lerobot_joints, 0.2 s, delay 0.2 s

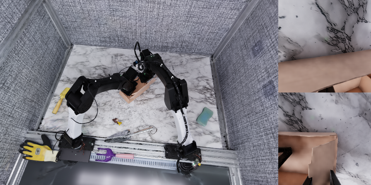R joints 28 138 124 -67 -9 -19, 430 -43 60, 5 21 -98, 73 -67 -10, 23. L joints -36 121 80 -26 1 -90, 380 22 15, 31 -24 -92, 74 -55 39, 0. Camera -106 -50 915, 46 3 -89, 9 -100 2
{"right_j1.pos": 27.8, "right_j2.pos": 138.4, "right_j3.pos": 123.7, "right_j4.pos": -67.1, "right_j5.pos": -9.2, "right_j6.pos": -18.8, "right_grip.pos": 25, "left_j1.pos": -36.1, "left_j2.pos": 121.0, "left_j3.pos": 80.1, "left_j4.pos": -26.5, "left_j5.pos": 1.3, "left_j6.pos": -89.6, "left_grip.pos": 0}

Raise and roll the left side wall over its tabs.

{"right_j1.pos": 28.7, "right_j2.pos": 139.4, "right_j3.pos": 129.4, "right_j4.pos": -72.9, "right_j5.pos": -11.1, "right_j6.pos": -17.7, "right_grip.pos": 32, "left_j1.pos": -36.3, "left_j2.pos": 123.0, "left_j3.pos": 79.3, "left_j4.pos": -28.8, "left_j5.pos": 1.6, "left_j6.pos": -89.8, "left_grip.pos": 0}
